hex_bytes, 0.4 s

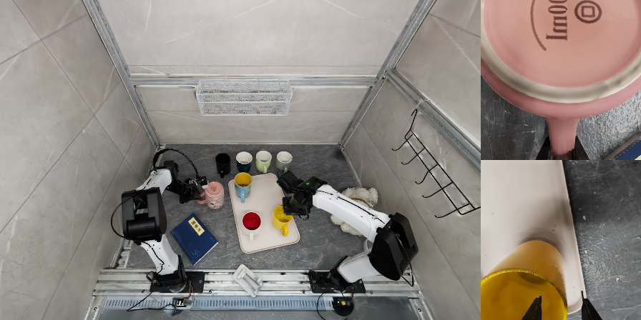R 221 773 362, 3 98 19, 100 -3 0, 33. L -194 816 452, 57 82 9, 20 -3 -98, 16. Camera 891, 0 77 64, 100 0 0

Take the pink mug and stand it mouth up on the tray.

89A7E4660AAE8D4882A3BA1A8114D69BA8615E0FFF
